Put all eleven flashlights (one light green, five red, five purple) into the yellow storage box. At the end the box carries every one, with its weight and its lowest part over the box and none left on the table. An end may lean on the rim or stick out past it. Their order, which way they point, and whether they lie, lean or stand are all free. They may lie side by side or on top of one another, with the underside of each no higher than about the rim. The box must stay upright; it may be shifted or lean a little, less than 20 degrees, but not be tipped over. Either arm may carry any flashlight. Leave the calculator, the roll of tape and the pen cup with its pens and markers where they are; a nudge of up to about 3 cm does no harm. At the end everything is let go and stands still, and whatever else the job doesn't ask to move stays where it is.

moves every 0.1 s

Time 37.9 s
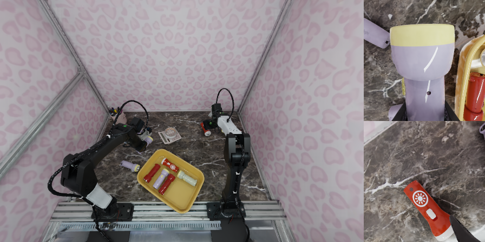C550 R547705409484589542595502530061 L436696355509598516585500447037

R498502501
R498502500
R499502499
hold
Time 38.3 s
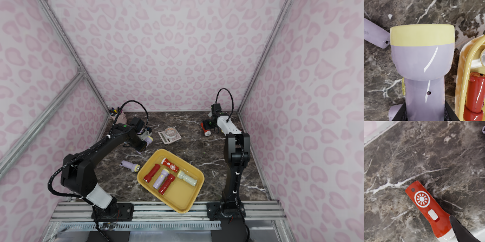C550 R546705409484589542595502531061 L436696355509598516585500447037

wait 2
R499509503499501500500 L509501491
R498518507 L518503481
R497523510499502499500 L533505462
R497523511 L542508447
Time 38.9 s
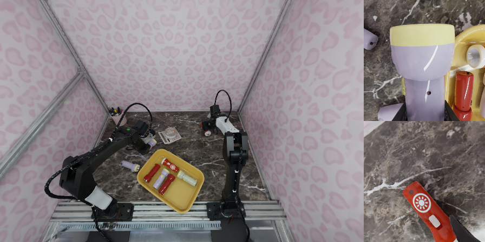C550 R545711410484590540595504531061 L444696348511598516583500444037

R497517513 L547510439499497501490
R499513515502503499500 L548511439500494501490
R500512517503503499500 L548512440500492501490
R501513517503502499500 L547513441500491501490
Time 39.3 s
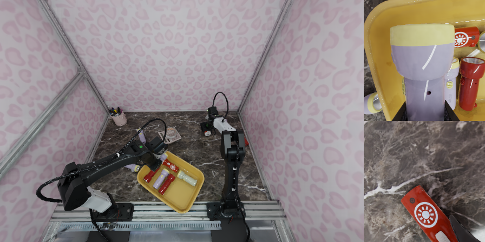C550 R543718413483590540595504530061 L463698326512598515580499439037

R501513515502502499500 L546514442501490501490
R501512514502502498500 L545517444501489502490
R501507511502502498500 L544528446501489503490
R501504509502502498500 L545536450501489503490
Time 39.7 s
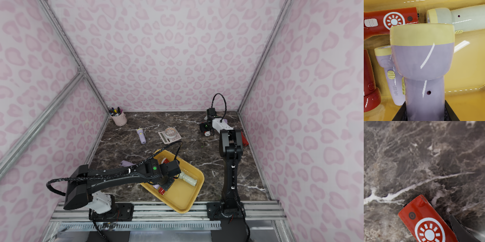C550 R542723416483590540595505530061 L479703304511598514579499439037

R503500507502502498495 L537544465502489502490
R504498506502502498495 L529551478503489500490
R504497505502502498491 L516547494504491500490
R505497504501502498494 L505543503504492500490
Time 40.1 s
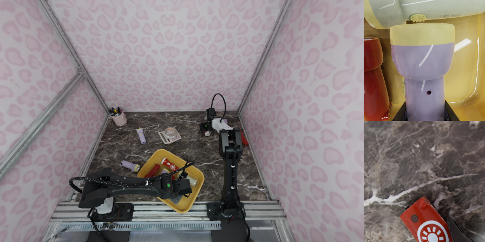C550 R542723416483590541595504530053 L489715294511598514582499443037

R505498504501502498491 L498533506504494502490
R505498504501502498494 L496526506503496502490
R504499502500501499460 L495519506503497503514
R503500501500501499460 L492517505503498504508
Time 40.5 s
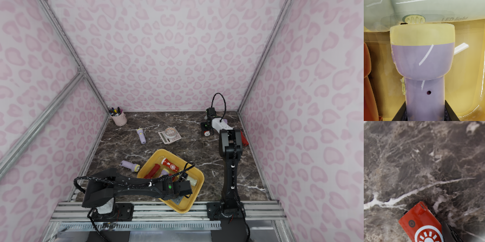C550 R543722417484589542596503530037 L491719295514598515584497445042

R502487500500501500464 L490499504503498505507
R502473499500501500464 L488484504502498506500
R500451493498512498464 L479465517502495506516
R499432488496523496490 L472449529502491505516
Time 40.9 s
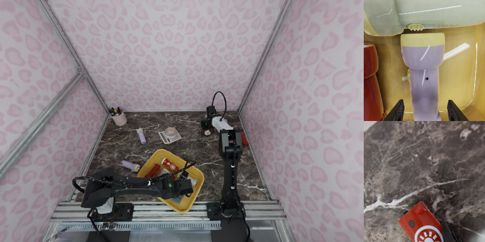C550 R543718418488591540597502524037 L491713297513598516585497447056

R494428473493538494490 L455452549502485504510
R491428460492548493490 L441464563501481506500
R493446443489554493490 L432486569500478509500
R498463432487557494490 L432498569499477510500
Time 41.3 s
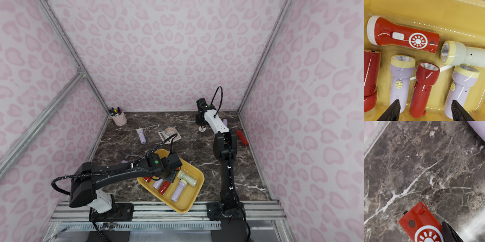C550 R536701411508593535599498485037 L477700318511597520595496470061

R505479433488550494490 L436503567498477508500
R509487439489541494490 L438503567498476506500
R512489457493527495490 L441503567499475504500
R513487473497517496490 L444505567498474504500
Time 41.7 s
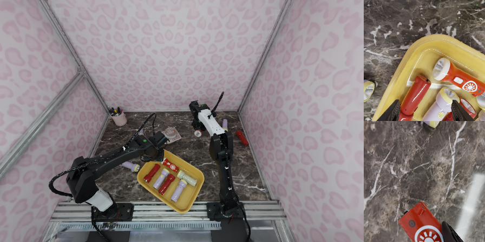C550 R535701397521596519587491451037 L459698343503597523600497501061

R512485484499509496490 L445510566496475505500
R511485488500505497490 L446511566495475505500
R510485490500503497490 L445511565495477504500
R509485491501501497490 L445511564495479503500
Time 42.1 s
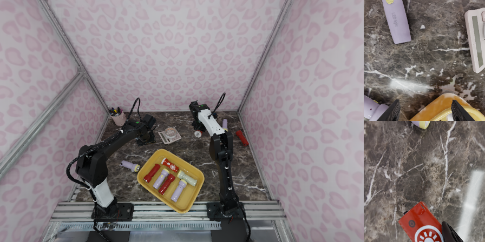C550 R536701396523596518584490447037 L442697368496597524595497530061

R508485492 L447513560494483503500
R506487494 L450515555493487503500
R504492497 L463521536492493503500
R502500498 L474526520492498503500
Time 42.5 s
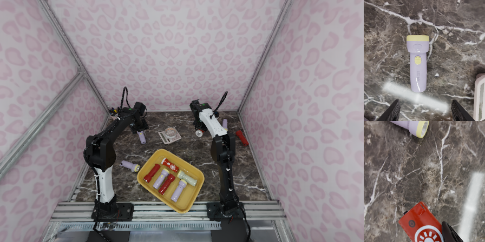C550 R537696394524595520584490446037 L428698389492597524589496546061

R501505499 L487528502491501503500
R500505500 L494527497492503503500
R500503501 L497523495493502502500
R500503501 L498519495494502502500
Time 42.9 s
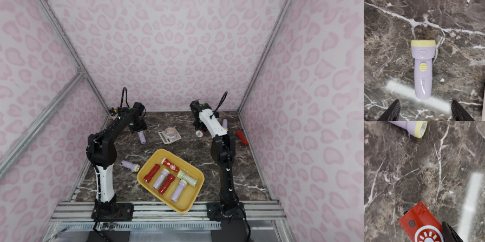C550 R537696394525595519584489446037 L426700390491597521589498545061

R500503501 L499518495494501502500
R499503501 L499518495494501502500
R499503501 L498518495494501502500
R499503501 L498518495495501502500
R500503501 L498516495495501502500
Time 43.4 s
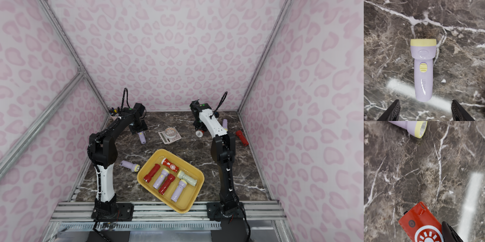C550 R537696394525595519584489446037 L426703390491598519589500545061

R500503500 L498510496497501501500
R499503500 L498507496
R499503500 L498504496
R500502500 L499503497
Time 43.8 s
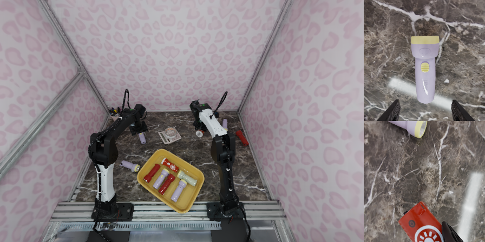C550 R537696394525595519584489446037 L425705389490598517590501544061

R500502500
R500502500
R499502500
R499502500 L500498501
R499502500 L500498501
R500502500 L500498501
R500502500
L500498501
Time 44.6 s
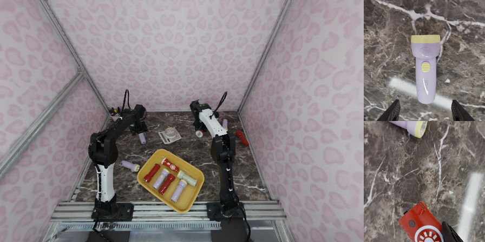C550 R537697394525595519584489446037 L425705389490598517590502544061

hold
hold
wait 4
R496500490 L500510502
R492500479 L499521504500499501500
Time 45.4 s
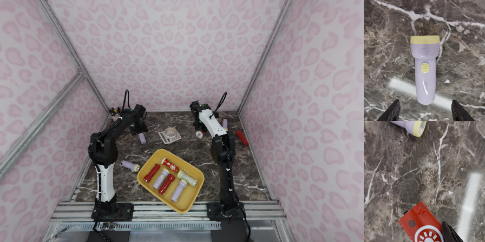C550 R538699392525595516584487447037 L425706389490598517590501544061

R484499457 L497536506
R474486443505501502490 L496545509
R466475433509501503490 L496544510
R464472433511502504490 L495538509
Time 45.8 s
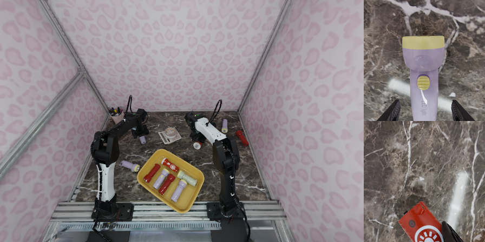C550 R531702371527596512585482451037 L425717390490598516590502544061

R467479431510504504490 L495524508
R470487429508505503490 L495516507
R472491427507506502490 L495512505500500501495
R473491426506506502490 L495512501499500501495
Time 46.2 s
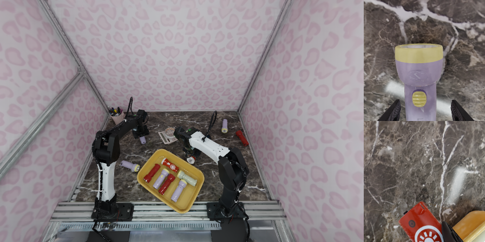C550 R519700347525596516587485452037 L425719392490598519590500544058

R475490424506507502490 L495512499498500501491
R478491421505508501490 L495512499497499501494
R480494419504508501490 L495511499497499501490
R482497418502509501490 L496510499498499501493
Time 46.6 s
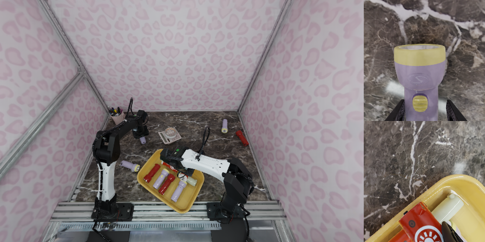C550 R508700322524595520588488454037 L425721392490598517590501544047

R488511425501510500490 L496507499498499501460
R494524433501510500490 L498502500499500501460
R503541453501510500490 L499489500500500500464
R504552471501510501490 L499476500500500500464
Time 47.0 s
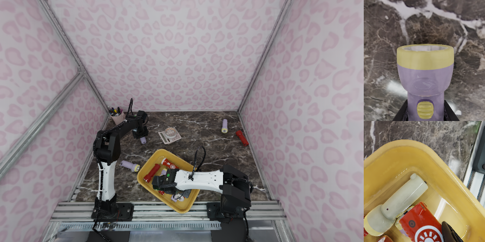C550 R506709302526594520587486452037 L424721391490598516590502544037

R503548486501509502490 L501456498500508500464
R498538494501506504490 L503440496501516500490
R494523496501504505490 L508436487501531500490
R495514497501502504490 L511434478502542499490
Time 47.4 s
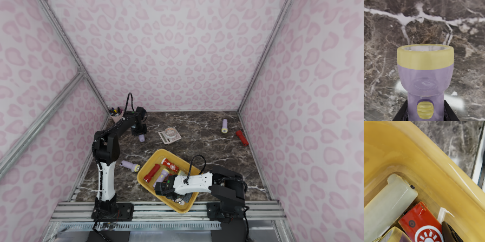C550 R507720300527594519584487447037 L424712391491598515596504529037

R497507497501502503514 L517438470502550497490
R499505496500501502509 L521447464502555497490
R497491497500501502508 L525464458501554497490
R498474498 L527478455500553498490
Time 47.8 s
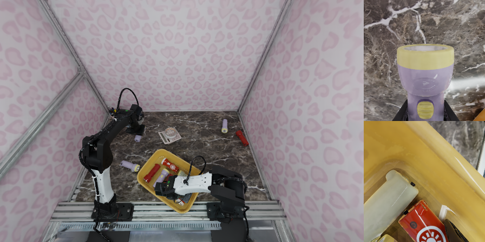C550 R506721300525595520584489447046 L426700381500599517598503482037

R500453501 L527485460501543497490
R503436504 L526485467503535496490
R525441515500500499516 L520484481505522495490
R547454525499498496516 L514482492506513495490
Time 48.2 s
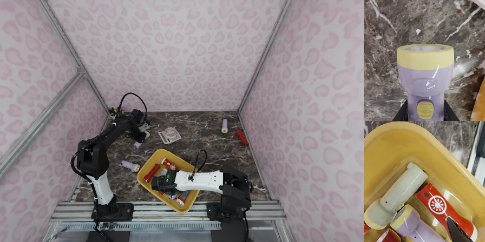C550 R503706304519596520584495446057 L430700371505599512588501452037

R572474537500494494509 L511482500506507495490
R582487543501488493500 L510483501506504495490
R583494546502481495500 L510483500505503495490
R575494549503476497500 L509483500505502495490
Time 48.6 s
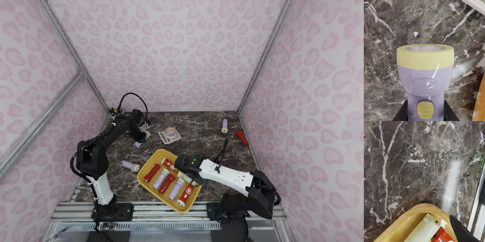C550 R529702317521596519585492447062 L431699371506599513586501449037

R565495551504472499500 L508485499504502496490
R559495550504469499500 L506490499503501497490
R556497550504467499500 L504496499
R553497550503465501500 L502501500
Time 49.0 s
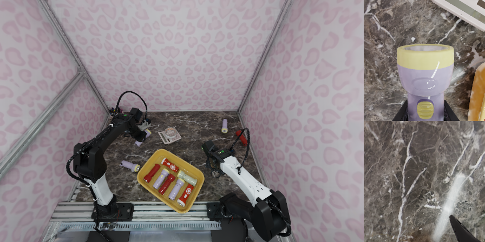C550 R552702332518596523591493460062 L433695371510598517585500448037

R552497553504463503500 L500503500
R552496557504461504500 L499503500
R552493562506460504500 L499503500
R553488569509460505500 L499502500
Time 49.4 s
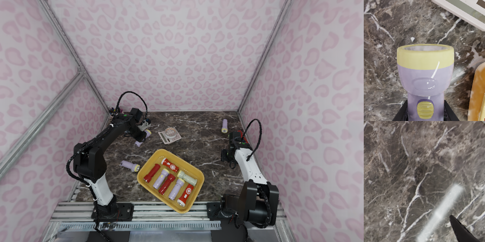C550 R574704345508597521598496483062 L433695371510598517585500448037

R555485570511462505500
R557486568510464504500
R557487565509467504500
R557488561508470504500
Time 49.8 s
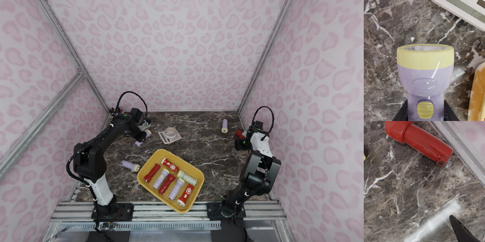C550 R597703366497596527600500509062 L433695371510598517585500448037

R551490553506475504500
R546492546504480504500
R526499531503485504500
R511505521502490505500
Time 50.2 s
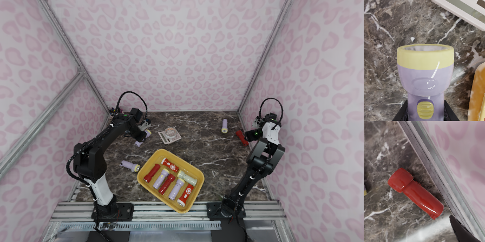C550 R614703381493595529597499525062 L433695371510598517585500448037

R496508509501493505500
R492507508501496504500
R493502507503497503500
R494498507503498503500
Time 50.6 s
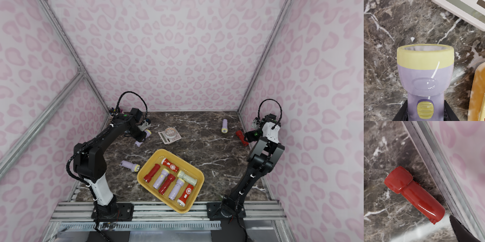C550 R614706381491596527596502528062 L433695371510598517585500448037

R495498506503499503500
R495498506503499503500
R495498506503499503500
R495498506503499503500
R496498505503499503500
R498498505502499502500
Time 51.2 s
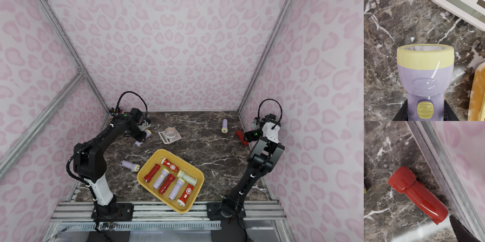C550 R613706382488595528596504528062 L433695371510598517585500448037

R499498504
R500498503
R500498501
R501498500
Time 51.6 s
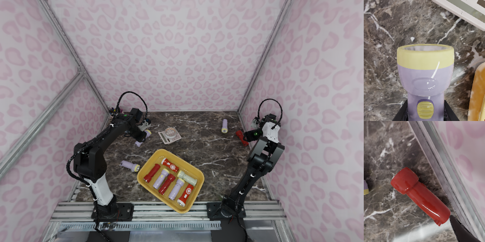C550 R613706383487595529596504529062 L433696371510598516585500448037

R501498500
R501498500
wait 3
R501510506501499499500 L507500487
R501521512501498499500 L513500475
R500536518501497499500 L524501451
R496549520500496500500 L532494434
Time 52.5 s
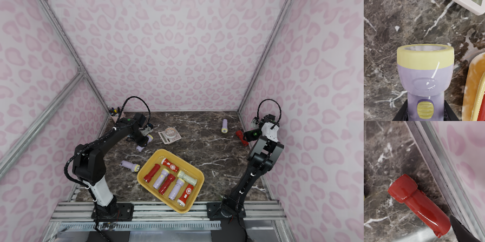C550 R614711386488594531595503530062 L438700360508599511584499446037

R493545517500497500500 L536488426505499499490
R493536512 L537489426506497498490
R495522507 L535501428505495498490
R497515505 L533514429503493499490
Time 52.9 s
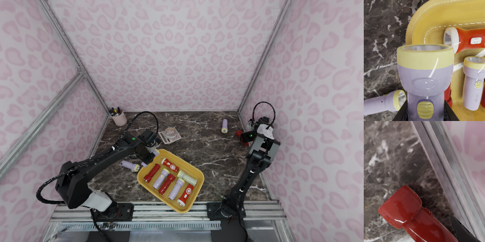C550 R614719390487594531594502533062 L451699334509599513581500441037

R496512502499500500495 L524529445503492499490
R495512499498500501495 L518539462503491498490
R494512497497500502491 L508537486504490497490
R494511497498500501494 L505530501506491496490
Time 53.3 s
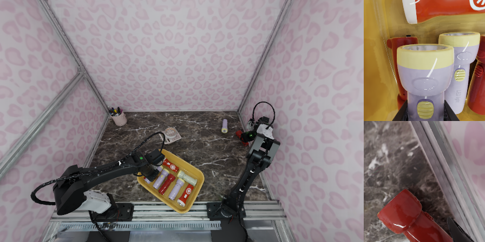C550 R614720391488594532594501533053 L456711318506599512583501444037

R494510498498500501491 L506518509506494496490
R494510498498500501494 L505514509505496497490
R495508497498500501460 L502509507504498498514
R496507497498501501460 L500506504503498499508
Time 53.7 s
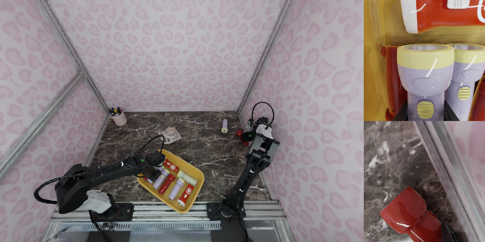C550 R613721391488594531594501534036 L458715320510598515584500446042

R498492497498501501464 L498488502502499500508
R498478497498501501464 L496473501
R494456494498513501464 L486459504501490501500
R491434493499524500490 L478449508502480500500
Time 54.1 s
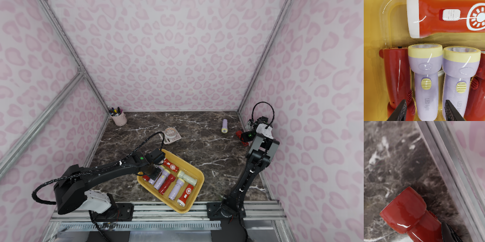C550 R612720390486595529595505531036 L458710321509598516585500447045

R483425489501540498490 L463457510501465501516
R478418485503551496490 L453469510499453503516
R471433477504558496490 L450484509498446504510
R469453473503560496490 L451489509498442503500
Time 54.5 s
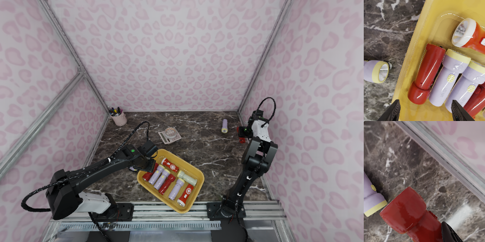C550 R603703386498595530600504494036 L450699326503598519599500484061

R475474473502552497490 L454491509500440502500
R483483479503543496490 L456491511501439502500
R498483488505530495490 L456493511502439502500
R508479495507520494490 L456496511501439502500
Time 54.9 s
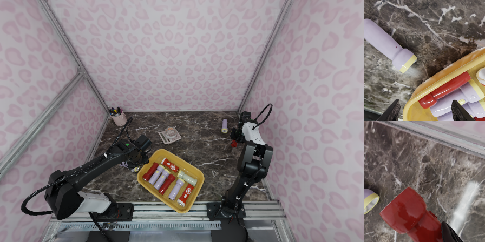C550 R591703377508597522589503454036 L437697331491598516588500548061

R514475502508512494490 L453500511500439503500
R513475504508507494490 L451501511499440503500
R512475504507505494490 L450504511499450503500
R511475504507504494490 L449507511499460503500
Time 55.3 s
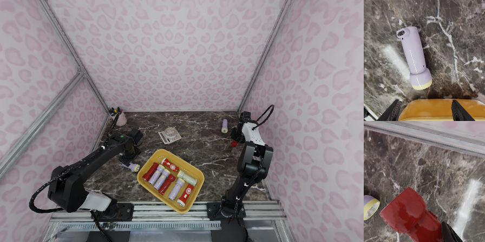C550 R592702377511597523585502448036 L423699338483598508547501588061

R510477503506503494490 L462514505499476503500
R508483503505502496490 L476518502500488503500
R505492503503501498490 L489518498500496503500
R503498503 L493516496499499503500
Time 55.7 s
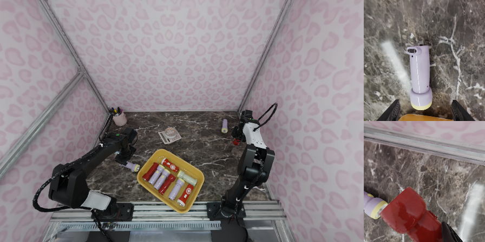C550 R594697377516595527585501447036 L417703340482598506534501594061

R501500503 L494510497499499503500
R501500502 L494507496499499503500
R501500502 L493505494498499503500
L493505493498499503500
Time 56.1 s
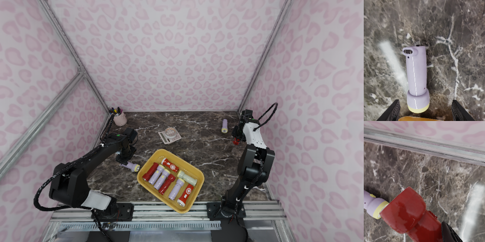C550 R594696378516595528585502447036 L417704341483598507534499594061

R500502501 L493505492497499503500
R500503500 L493505492497499503500
R500503500 L493503493498499503500
R500503500 L495502495498499502500
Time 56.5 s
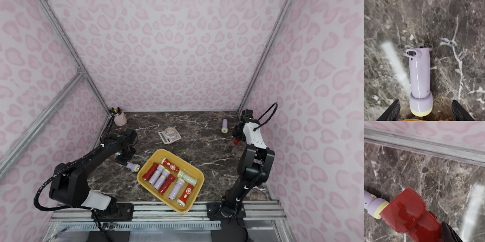C550 R594696378516595528584502447037 L416705340481598506533501594061

R499503500 L496500496
R499503500 L498499498
R499503500 L499500498
R499503500
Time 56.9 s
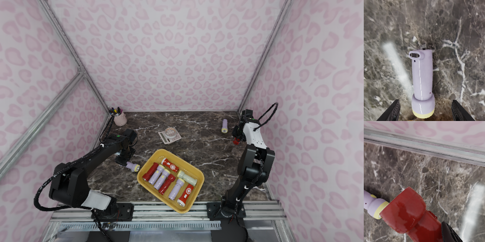C550 R594696378516595528584502446037 L415705339480598505533502594061

R499503500
R499503500
R499502500
hold
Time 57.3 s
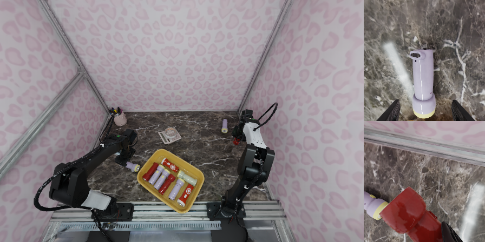C550 R594696378516595528584502446037 L415705339480598504533503594061

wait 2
R488501492 L499511499
R476501485 L498523497501499500500
R456502470 L496538498
R438496459 L495546503
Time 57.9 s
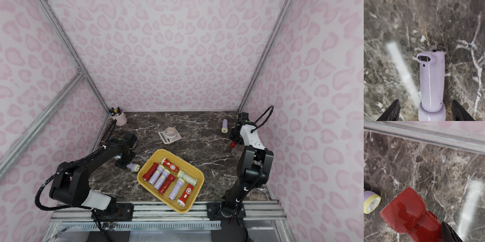C550 R586700373514596525585501447037 L414713335479598500532506595061

R429489454 L496538510505500499500
R429488452503502498490 L498528514506500499500
R432493449502504498490 L500515514506501499500
R434499445499506498490 L501510513505502499500
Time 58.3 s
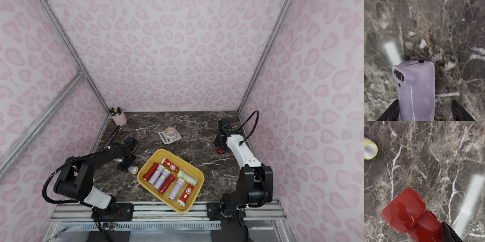C550 R559697360512595530588504453037 L412722336479598502529505595061

R436502442498507497490 L501505509504502499494
R438502441498508497490 L500503507503503500494
R441501441499509496490 L501502505502503500491
R445501441499511496490 L501502505502502500494
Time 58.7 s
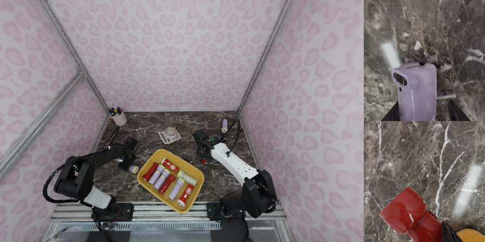C550 R532697344510595529590504456036 L412722337479598503530503595052

R448500442500511496490 L500502504502502500491
R448499445500512495490 L500502503501502500493
R446498449501512495490 L500501503501502500460
R446498451502511495490 L500501503501501500460
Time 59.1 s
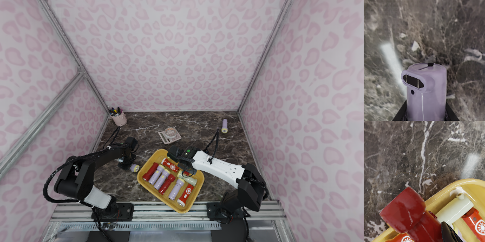C550 R507698327509596527589504455036 L412723338479598504531503595037

R448502452502511495490 L500486502501501500464
R450505453502510494490 L501471502501500500464
R459517460503509493490 L503456501501510500464
R469527466503508493490 L505444502502520499490
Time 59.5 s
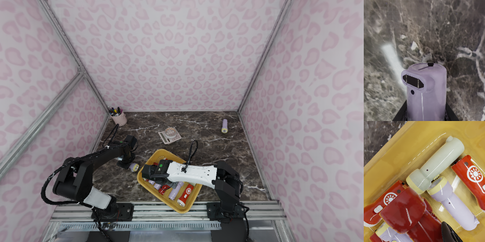C550 R485702312511596526587504452037 L413717339480598505535502594036

R491532479503507493490 L509446498501536500490
R501530491503505495490 L511453492499548500490
R507521499503504497490 L516463489497557501490
R510518499502502497490 L520467489497561500490
